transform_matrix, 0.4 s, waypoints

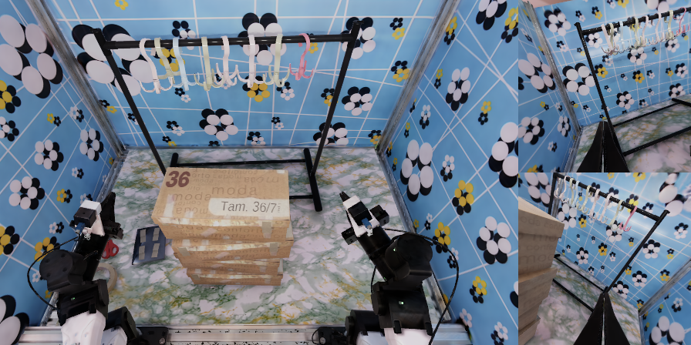R 239 -244 353, 92 39 7, 32 -84 44, 0. L 260 316 324, 96 -16 24, -9 -96 -28, 0. Camera -118 -51 879, 64 1 -77, 0 -100 -1
right matrix: -0.231 0.323 0.918 0.239 0.385 -0.836 0.391 -0.244 0.894 0.443 0.069 0.353; gripper: 0.000
left matrix: -0.269 -0.089 0.959 0.260 -0.243 -0.957 -0.157 0.316 0.932 -0.275 0.236 0.324; gripper: 0.000

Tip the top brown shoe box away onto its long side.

right matrix: -0.508 0.378 0.774 0.225 0.571 -0.526 0.631 -0.204 0.646 0.762 0.051 0.356
left matrix: -0.470 -0.255 0.845 0.244 -0.578 -0.634 -0.513 0.269 0.667 -0.730 0.151 0.326
